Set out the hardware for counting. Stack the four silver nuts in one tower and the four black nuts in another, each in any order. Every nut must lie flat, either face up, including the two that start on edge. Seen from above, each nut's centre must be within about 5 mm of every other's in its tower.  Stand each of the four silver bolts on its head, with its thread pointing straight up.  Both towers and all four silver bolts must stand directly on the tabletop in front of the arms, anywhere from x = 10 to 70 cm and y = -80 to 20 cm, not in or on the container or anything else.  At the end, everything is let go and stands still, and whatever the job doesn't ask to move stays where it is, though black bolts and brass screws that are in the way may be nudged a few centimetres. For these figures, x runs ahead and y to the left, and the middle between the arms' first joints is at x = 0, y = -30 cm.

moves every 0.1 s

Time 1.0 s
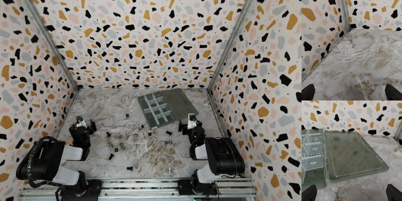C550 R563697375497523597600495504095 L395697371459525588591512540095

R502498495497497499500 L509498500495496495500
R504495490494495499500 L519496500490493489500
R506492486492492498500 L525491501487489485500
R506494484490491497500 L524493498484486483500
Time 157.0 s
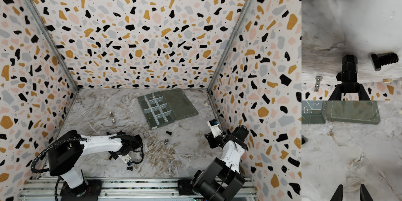C550 R587695347476569568594500534025 L450713335459583537433500426024

L501500500500500500513
hold
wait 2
L499480502501500499506
L497461503500500499506
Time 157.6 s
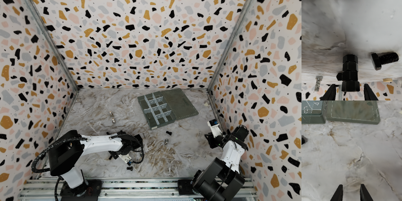C550 R587695347476569568594500534025 L450713335458583537433499426038

L489448509500500499518
L479442513500500500515
L478461507499501502508
L483480500498502504500
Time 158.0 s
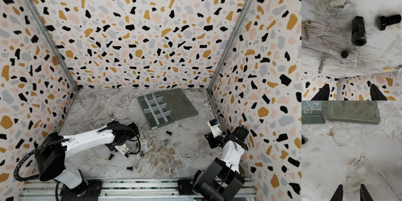C550 R587695347476569568594500534025 L447697340461584537435503424055

L490493496498503505500
L495496498499502503500
L497497499
L498497500
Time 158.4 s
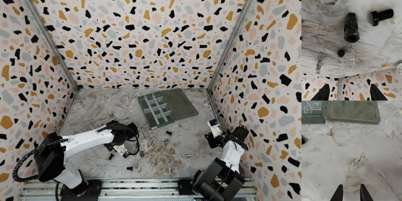C550 R587695347476569568594500534025 L445696339459584536433499425055

L498497500
L499497500
L499497500
L499498500
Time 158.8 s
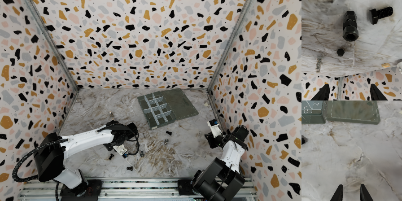C550 R587695347476569568594500534025 L445696340458583537433499426055

hold
hold
hold
hold
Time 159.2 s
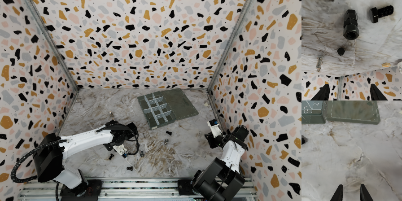C550 R587695347476569568594500534025 L445695340459583537433500426055

hold
hold
hold
hold
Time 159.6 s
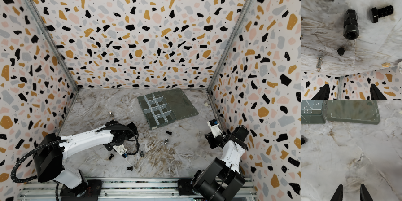C550 R587695347476569568594500534025 L445695340459583537433500426055

hold
hold
hold
hold
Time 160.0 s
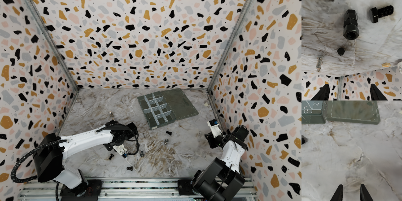C550 R587695347476569568594500534025 L445695340459583537433500426055

hold
hold
hold
hold
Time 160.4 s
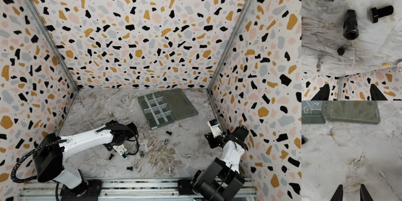C550 R587695347476569568594500534025 L445695340459583537433500426055

done
